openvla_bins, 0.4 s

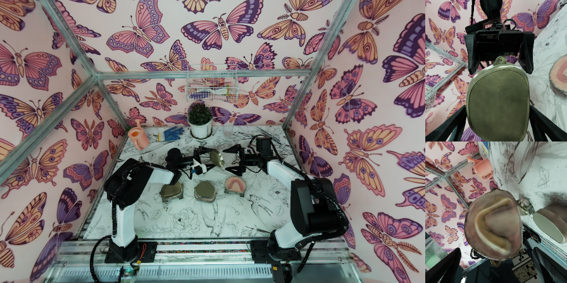R 67 90 724, -96 5 27, 14 94 32, 95. L 1 83 756, 99 -16 6, 13 93 33, 83. Camera 798, -1 -64 -77

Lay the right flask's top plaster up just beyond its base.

114 127 130 129 127 129 255 128 128 127 128 129 129 161
